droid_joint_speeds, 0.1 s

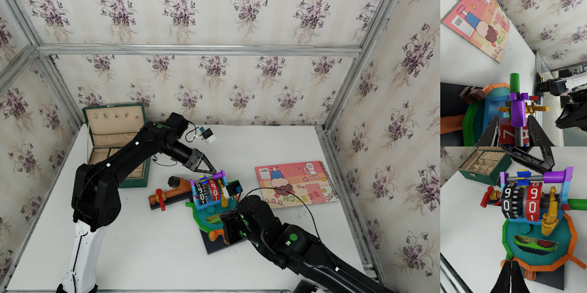R joints 46 54 40 -25 2 21, 210 -85 177, 56 55 -62, 52 -82 -25, 0. L joints -27 132 120 -62 61 12, 374 -46 172, -27 -85 -46, -61 -23 76, 30. Camera -113 -62 867, 65 -1 -76, 0 -100 2

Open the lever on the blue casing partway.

[0.00, 0.00, 0.00, 0.00, 0.00, 0.00, 1.00, 0.07, -0.35, 0.02, -0.23, -0.30, -0.33, 0.66]
